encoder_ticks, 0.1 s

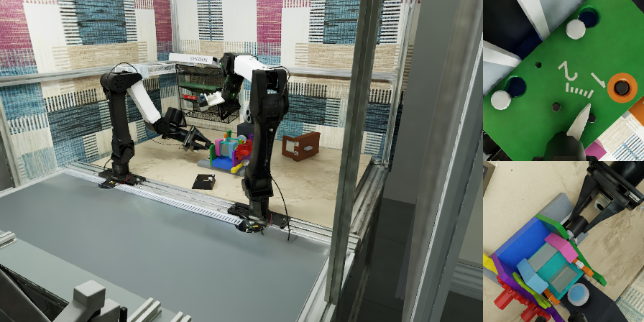R joints 50 77 86 -66 -5 -94, 202 -49 260, 26 47 -84, 51 67 53, 20. L joints -18 88 25 35 53 -109, 274 75 97, 26 -92 -29, 72 -2 69, 25. Camera -864 -705 576, 82 44 -37, 47 -88 0
2619,2922,3021,1297,1988,983,20,1840,3054,2331,2449,2647,803,25

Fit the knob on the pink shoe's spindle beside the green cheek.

2619,2922,3021,1297,1988,983,21,1829,3059,2331,2463,2634,794,12
